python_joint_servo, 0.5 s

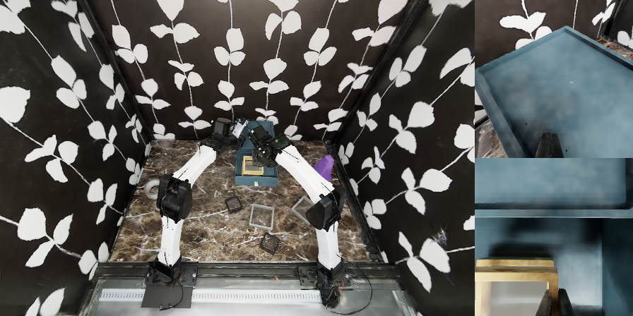R joints 35 120 127 -75 16 34, 418 -66 217, 45 -1 -89, -4 -100 -1, 7. L joints -22 122 111 -18 16 10, 551 19 236, 65 -59 -47, -67 -74 1, 0. Camera -113 52 907, 62 -1 -78, 0 -100 1
right.servo_j([0.617, 2.094, 2.215, -1.302, 0.272, 0.588])
right.gripper.move(0.007)
left.servo_j([-0.382, 2.132, 1.940, -0.312, 0.285, 0.171])
left.gripper.move(0.000)

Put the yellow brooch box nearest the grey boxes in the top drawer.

right.servo_j([0.620, 2.116, 2.192, -1.281, 0.284, 0.598])
right.gripper.move(0.000)
left.servo_j([-0.381, 2.150, 1.927, -0.359, 0.275, 0.171])
